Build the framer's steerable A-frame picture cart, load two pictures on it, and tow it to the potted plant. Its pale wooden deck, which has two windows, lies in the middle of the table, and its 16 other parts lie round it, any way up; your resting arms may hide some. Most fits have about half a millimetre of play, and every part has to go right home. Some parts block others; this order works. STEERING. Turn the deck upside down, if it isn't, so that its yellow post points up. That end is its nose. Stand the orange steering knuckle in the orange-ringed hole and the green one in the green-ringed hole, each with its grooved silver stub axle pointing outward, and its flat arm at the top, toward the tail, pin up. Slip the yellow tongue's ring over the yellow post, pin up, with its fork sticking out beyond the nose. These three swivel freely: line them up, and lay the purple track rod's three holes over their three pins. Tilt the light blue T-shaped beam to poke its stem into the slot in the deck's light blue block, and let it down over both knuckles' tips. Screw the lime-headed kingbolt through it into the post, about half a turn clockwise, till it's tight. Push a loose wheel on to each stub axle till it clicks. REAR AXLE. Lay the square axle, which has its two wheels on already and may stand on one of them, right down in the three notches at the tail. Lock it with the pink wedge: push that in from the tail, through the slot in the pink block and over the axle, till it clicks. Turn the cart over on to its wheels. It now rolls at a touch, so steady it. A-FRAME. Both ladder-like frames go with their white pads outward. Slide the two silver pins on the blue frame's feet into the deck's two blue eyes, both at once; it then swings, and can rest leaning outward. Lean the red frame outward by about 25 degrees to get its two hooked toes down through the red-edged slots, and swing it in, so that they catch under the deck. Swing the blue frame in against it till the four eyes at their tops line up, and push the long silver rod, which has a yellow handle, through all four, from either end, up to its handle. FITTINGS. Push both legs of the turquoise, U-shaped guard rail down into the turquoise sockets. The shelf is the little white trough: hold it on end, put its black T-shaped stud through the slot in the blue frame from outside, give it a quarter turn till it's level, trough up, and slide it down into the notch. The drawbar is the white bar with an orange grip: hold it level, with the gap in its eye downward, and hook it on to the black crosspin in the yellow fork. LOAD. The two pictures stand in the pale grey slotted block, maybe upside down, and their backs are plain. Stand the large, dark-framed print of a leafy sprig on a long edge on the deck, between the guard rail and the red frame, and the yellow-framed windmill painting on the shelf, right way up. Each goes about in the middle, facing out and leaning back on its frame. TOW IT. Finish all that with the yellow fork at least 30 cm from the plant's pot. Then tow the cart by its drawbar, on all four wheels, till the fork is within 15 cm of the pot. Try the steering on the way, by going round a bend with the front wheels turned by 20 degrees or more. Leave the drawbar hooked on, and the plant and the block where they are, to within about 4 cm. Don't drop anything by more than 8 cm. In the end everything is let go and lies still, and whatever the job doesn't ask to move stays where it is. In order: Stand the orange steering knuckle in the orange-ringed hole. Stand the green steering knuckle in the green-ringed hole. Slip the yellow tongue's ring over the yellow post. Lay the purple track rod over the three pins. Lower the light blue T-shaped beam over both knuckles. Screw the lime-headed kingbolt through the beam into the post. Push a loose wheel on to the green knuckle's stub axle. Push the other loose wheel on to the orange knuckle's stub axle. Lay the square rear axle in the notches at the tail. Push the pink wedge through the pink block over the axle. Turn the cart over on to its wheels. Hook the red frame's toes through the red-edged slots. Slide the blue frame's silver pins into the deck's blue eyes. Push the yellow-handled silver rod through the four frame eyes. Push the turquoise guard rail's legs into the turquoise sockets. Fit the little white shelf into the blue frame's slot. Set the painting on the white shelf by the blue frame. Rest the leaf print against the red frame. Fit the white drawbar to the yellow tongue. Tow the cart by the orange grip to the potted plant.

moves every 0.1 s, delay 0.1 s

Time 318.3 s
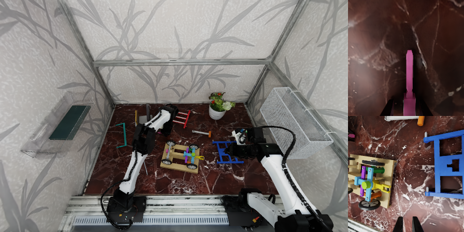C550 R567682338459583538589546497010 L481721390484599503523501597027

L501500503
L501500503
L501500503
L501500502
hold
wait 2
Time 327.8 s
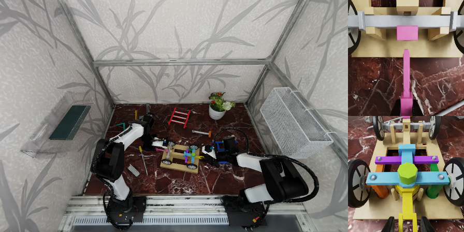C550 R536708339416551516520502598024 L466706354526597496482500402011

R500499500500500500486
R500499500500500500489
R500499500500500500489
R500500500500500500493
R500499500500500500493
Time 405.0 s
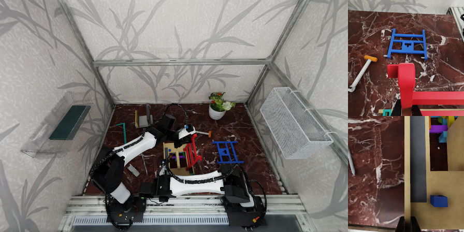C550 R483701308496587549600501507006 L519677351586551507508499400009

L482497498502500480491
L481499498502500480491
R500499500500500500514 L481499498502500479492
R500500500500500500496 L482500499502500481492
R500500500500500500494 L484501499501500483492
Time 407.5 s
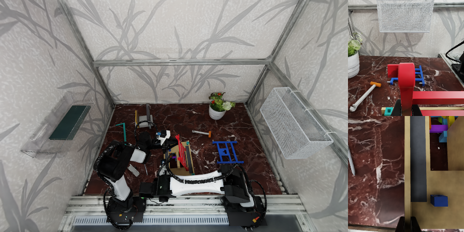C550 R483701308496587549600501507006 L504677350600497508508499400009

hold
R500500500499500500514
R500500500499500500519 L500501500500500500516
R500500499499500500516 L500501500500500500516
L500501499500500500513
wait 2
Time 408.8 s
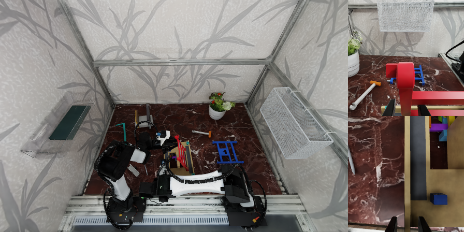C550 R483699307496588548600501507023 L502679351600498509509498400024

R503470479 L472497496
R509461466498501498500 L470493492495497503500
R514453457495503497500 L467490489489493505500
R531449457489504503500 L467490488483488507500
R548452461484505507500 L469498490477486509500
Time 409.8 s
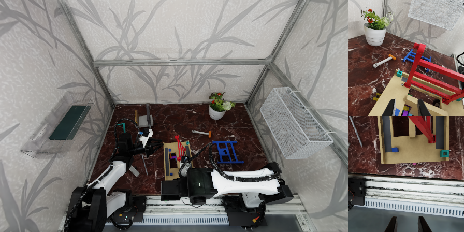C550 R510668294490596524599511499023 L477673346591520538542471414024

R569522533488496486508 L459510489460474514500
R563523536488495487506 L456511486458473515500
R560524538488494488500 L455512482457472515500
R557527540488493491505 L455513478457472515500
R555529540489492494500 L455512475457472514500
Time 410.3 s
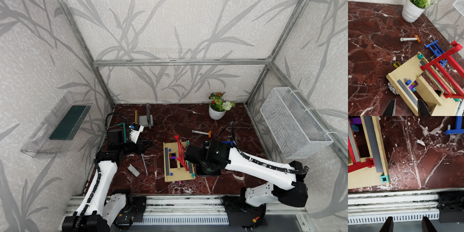C550 R537676313507599509600493493033 L461671345569552551573452451024

R551530542491491499500 L454510475457471514500
R545530546494490504500 L454509474458471514500
R542531549497489507505 L468508476469479510500
R539532552499489508505 L481507478479487506500
R537535554500489508505 L492505481488493503500
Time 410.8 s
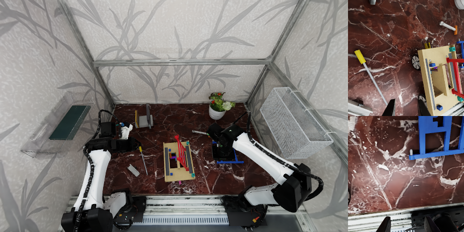C550 R561687331507600499599493491039 L447673341545579541588453494024

R536538557500489508500 L496500488493496501500
R536541558500489507500 L497497493496497500500
R536541560502490507500 L498495495
R533540563503491507500 L499496497
R532537567505492507500 L500497498
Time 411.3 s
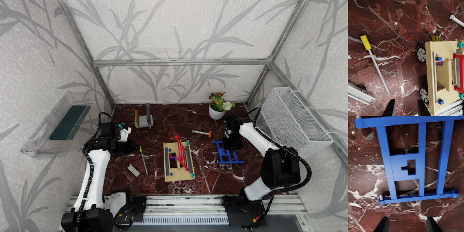C550 R580703352501600494600499494041 L446673338543582538589454500024

R518524550506493505500 L500499498
R505513528506494504500
R496503511504495503500
R493500506503496503500 L500498501
R494500505502497502500 L501498501
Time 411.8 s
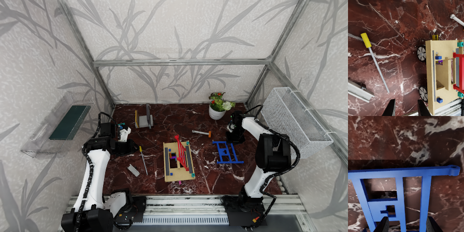C550 R587709363498600497600502497041 L446673337543583537589454501024

R494500505502498502500
R495500504502499502500
R496501503
R498501502
hold
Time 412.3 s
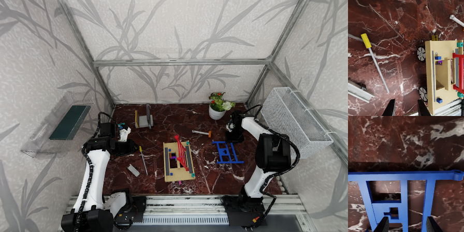C550 R585709364496600499600504499041 L446673337543582537589454501024

hold
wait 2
R499510498
R498518498499499500500
R498519497
R498522496
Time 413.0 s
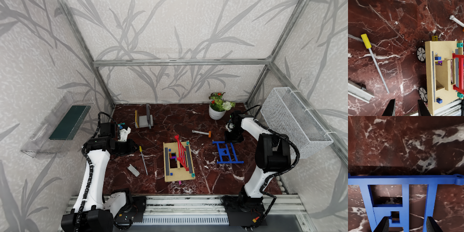C550 R585710365496600500600504500041 L446673338543582538589454501024

R499521497
R499521496
R499519496
R500515496
R500514496
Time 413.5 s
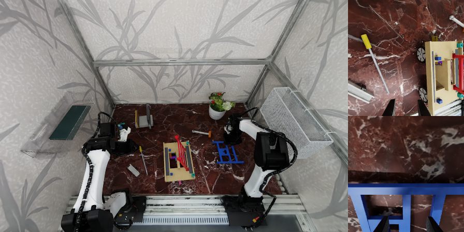C550 R584716365496600500600504500041 L446673338543582538589454501024

R500515495
R500516494497500499500
R500516494496500499493
R500515494497500500493
R501512494497501500488
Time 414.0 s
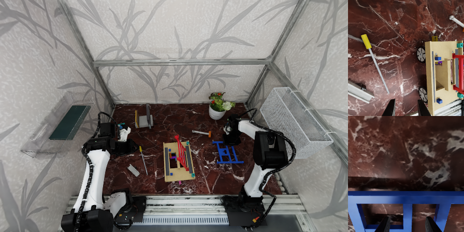C550 R584718365496600500600504501037 L446673338543582538589454501024

R501509493497501499492
R501508494497501499500
R501508493497501500500
R502508493497501500500
R502508493497501500500
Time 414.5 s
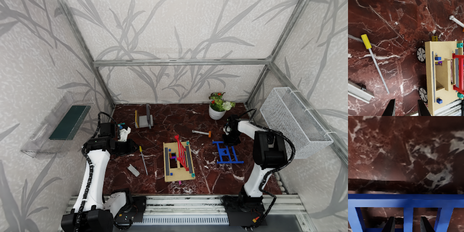C550 R584719365496600500600504501028 L446673338543582538589454501024

R501507494497501499500
R501504496
R501501498
hold
hold
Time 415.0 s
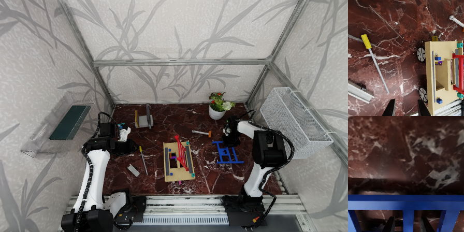C550 R584721364496600498600504501028 L446673338543582538589454501024

hold
hold
R500500500500500500491
R500500500500500500491
R500500500500500500484
R500500500500500500486
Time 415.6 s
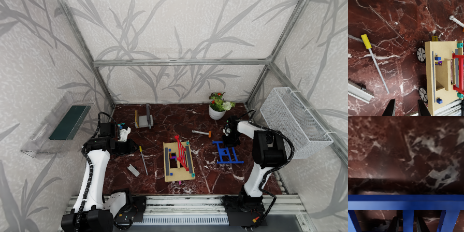C550 R584721364496600498600504500013 L446673338543582538589454501024

R500500500500500500490
R500500500500500500492
R500500500500500500495
R500500500500500500495
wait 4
R498483499501499501492 L519486501508511494500
R496467497502497501492 L539472501515521488500
R483450490512487503492 L556458502522530483500
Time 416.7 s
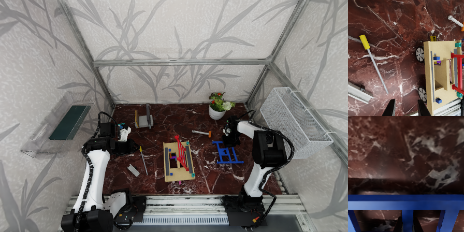C550 R584721363496600496600504500009 L449671338548579538587451494024

R471434487523477505492 L564450503526534479500
R460429482531468507492 L565448504527535478500
R456433482534464508492 L564447503528535477500
R455439484534462508492 L564445503528535476500
R454442485534462507492 L563445504528535476500
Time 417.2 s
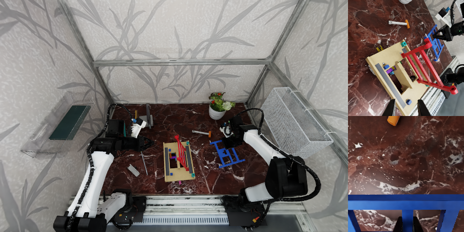C550 R571697353487596526594504535009 L473655338580552531560441446024

R453440486535461507492 L562444504529535476506
R452438485536461508492 L562443504530535475506
R452436484536461508492 L560442503530535475500
R451436483536461508492 L559441502530535475500
R450435482537461508492 L540455500523524481500
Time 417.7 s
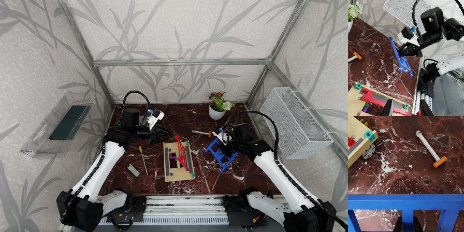C550 R556678344464580548571490569009 L495640340597524505517450415029

R450434480537461508492 L521469498515514487500
R451432479538461509492 L505482497509507493500
R451429478539461509492 L502490498505504496500
R450424478540461510492 L501494499503503498500
R450419476542461511492 L501495500503502498500
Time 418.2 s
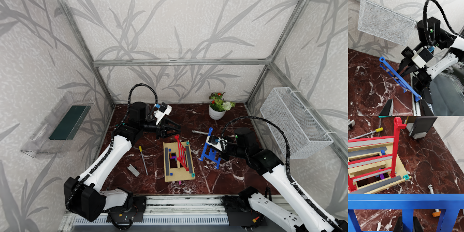C550 R538660335435558549535465587009 L503632340599512492497462407029

R451413475543460513492 L501497501
R452412473544460514492 L501499502
R453412471544460514492 L501501502
R453416469543460514492 L501502502
R455417467543460514492 L500501501
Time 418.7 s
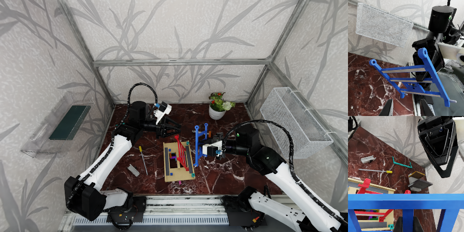C550 R519635325409531526496430571009 L503631340599510491495465406029

R457417465543460515492
R473436473534471513492
R489454479524482511492
R500470486516491509492
R502475489511495507492
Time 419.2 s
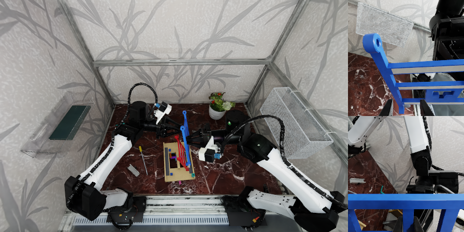C550 R507621319402521503483413546009 L503631340599510491495465406029

R502476491510496507492
R502476492509497507492
R502478493508497506492
R502482495506498505492
R502490497503499503492
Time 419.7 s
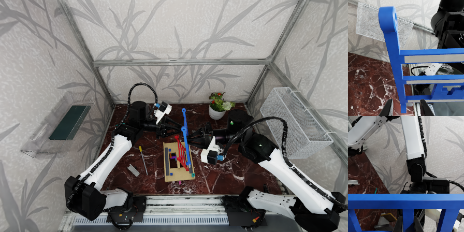C550 R507616317401515501486408538009 L503631340599510491495465406029

R501498499
R500502501
R499504502
R499504502
R499504502
R499504502
R499504502
R499504502
R499504502
R499504502
R499504502
R499504502
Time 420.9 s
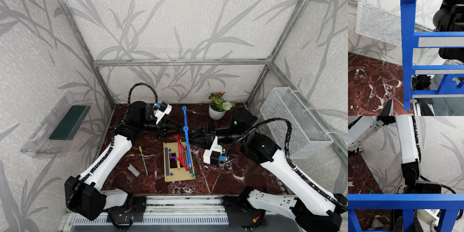C550 R507614317401514501488408537009 L503631340599511491495465407029

R500503501
R500503501
R500503500
R500502500
hold
hold
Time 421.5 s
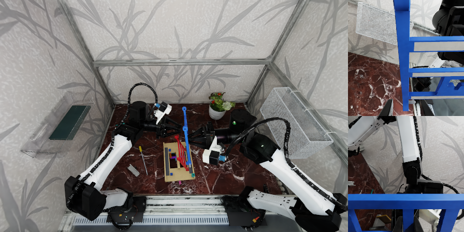C550 R507615317401514501487408537009 L503631340599511491495465407029

hold
L507501500
L512501500499499500500
L515502501
L515502502
L512503503
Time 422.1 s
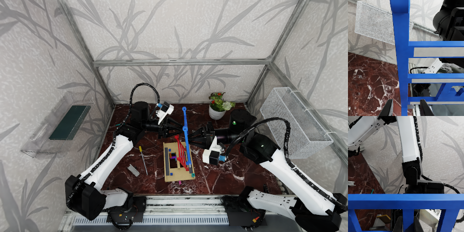C550 R507615317401514501487408537009 L506631339599511491495463407029

L510503504
L510503502
L511503502
L510503501500499499495
L509503502500499499495
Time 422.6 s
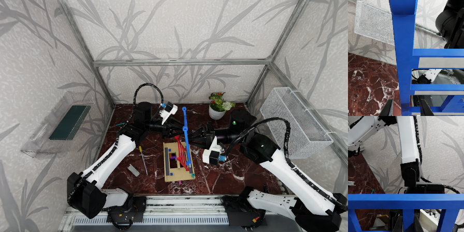C550 R507615317401514501487408537009 L510631340599511491496463407028

L506503502
L504505502
L503506502
L503506501
L503506501
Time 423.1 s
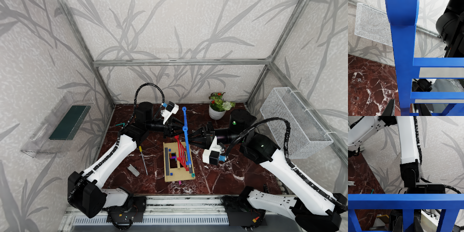C550 R507615317401514501487408537009 L510630340599510492496463407025

L503506501
L502507501
L501506501
L500504500
hold
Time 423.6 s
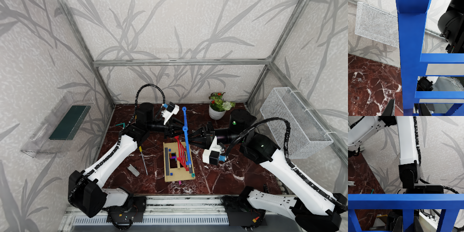C550 R507615317401514501487408537009 L511632340599510492497463407025

hold
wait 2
L500499499500500500491
L500499499500500500491
L500499499500500500485
L500499500500500500488
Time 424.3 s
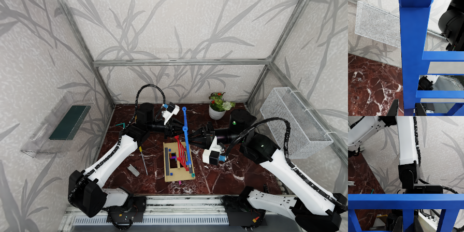C550 R507615317401514501487408538009 L511632340599510492496463407014

L499500500500500500491
L499499500500500500492
L499499501500500500495
L499499501500500500495
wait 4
R500501501 L482497497
R500502502500501499492 L463494494
R500502502500501499514 L443504496503499502491
R504502500499502499514 L428514498506499503491
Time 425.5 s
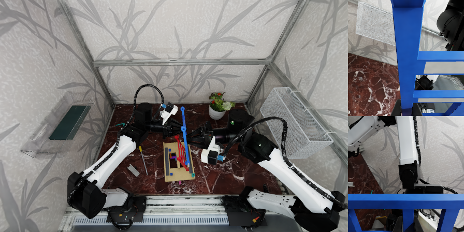C550 R504616317401514499487408536011 L506632340599512494499465406010

R510500500499503499511 L434534508511499504491
R507500501 L457550507515503504491
R513503504498502498500 L479562512517505504491
R520502503498501498500 L487569520518504503491
R527499500 L495572524519502502491
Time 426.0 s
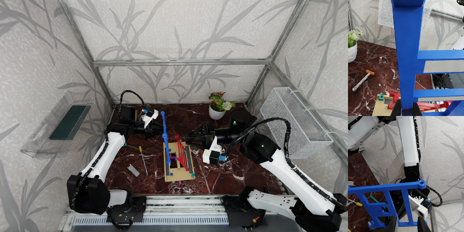C550 R509616318401515503487409539021 L486651350598520503507478403010

R529496495 L500568529521501502491
R523498491490500497500 L504563533521500501491
R516501490478503494500 L507559537519500500491
R508507490467507490500 L508549526515500499491
R505514491459511488500 L507540514512500499491
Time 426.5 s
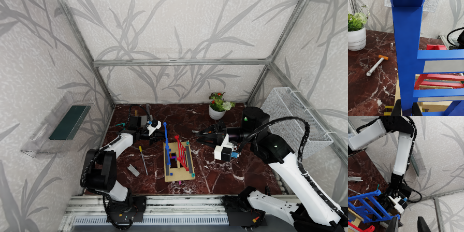C550 R518614317402519505486415551022 L486681361597522506509491401010

R502523495454515485500 L507523499510501498491
R500529497452517483500 L506514491507501498491
R501532499453521482500 L504507492505501498491
R502533499454523481500 L503503495503501499491
R503537500455526480505 L502498499
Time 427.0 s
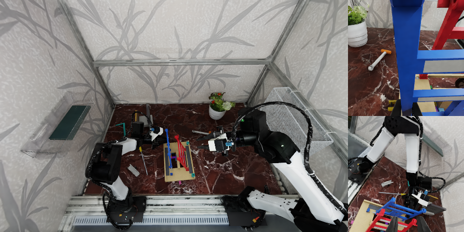C550 R518621314408540506488457589022 L487688360597521508509498400010

R505536499458528480505 L502498498
R505538499460531480507 L502499498
R505539500462533479505 L502499497
R505542501465536479505 L502499497
R506543502468538478500 L501499497
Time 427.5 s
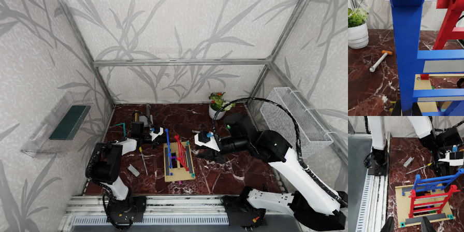C550 R518633312422562508511500599030 L488688360597521508509500400010

R506546502473541478507 L500500498
R507549503476543478506 L500500498
R507554503481545478507 L500500498
R508559505485547478500 L500500498
R508563505491549480505
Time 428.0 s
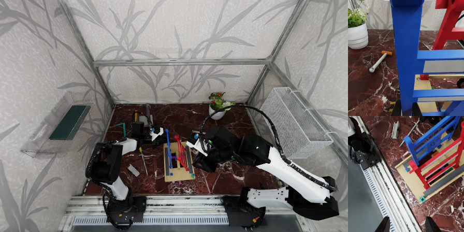C550 R518650309448584513555522581040 L488688360597521508508500400010

R508564506496551481500
R507568507504552485500
R504570508511553489500
R502571509517549494500
R500569511522545499500
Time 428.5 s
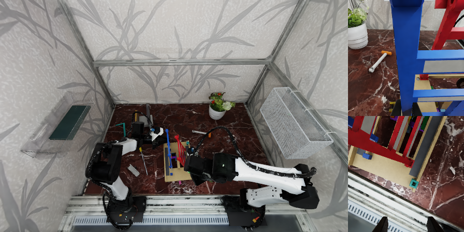C550 R522683306488595530594501534043 L488688359597521508508500400010

R498542514519533503500
R497517514515521505500
R495497514511512507500
R498495511508506504500
R501497508507503501500
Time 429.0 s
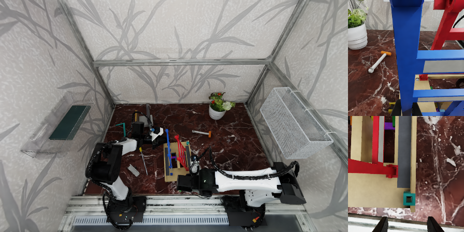C550 R520694308495590543600501508043 L488688359598521508508500400010

R503498506506502499500
R503499504504501498500
R503500502503500498500
R503501501
R503502500
